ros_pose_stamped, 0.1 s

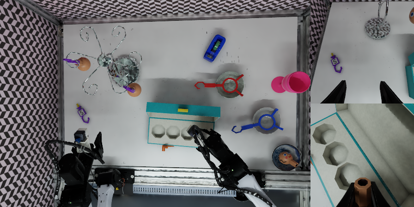R 234 -85 104, 38 52 -76, 81 -59 1, 22. L 234 327 221, 71 0 -71, 0 -100 0, 48. Camera 377 -4 1071, -2 10 -99, -1 -100 -10
right_pose: {position: {x: 0.2338, y: -0.0851, z: 0.1041}, orientation: {x: -0.835, y: -0.429, z: -0.308, w: 0.152}}
right_gripper: {position: 0.0219}
left_pose: {position: {x: 0.2338, y: 0.3266, z: 0.2207}, orientation: {x: -0.924, y: 0.001, z: -0.382, w: 0.002}}
left_gripper: {position: 0.0476}

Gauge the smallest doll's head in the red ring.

right_pose: {position: {x: 0.2329, y: -0.0864, z: 0.0804}, orientation: {x: -0.831, y: -0.436, z: -0.308, w: 0.156}}
right_gripper: {position: 0.0150}
left_pose: {position: {x: 0.2338, y: 0.3265, z: 0.2206}, orientation: {x: -0.924, y: 0.001, z: -0.382, w: 0.001}}
left_gripper: {position: 0.0486}
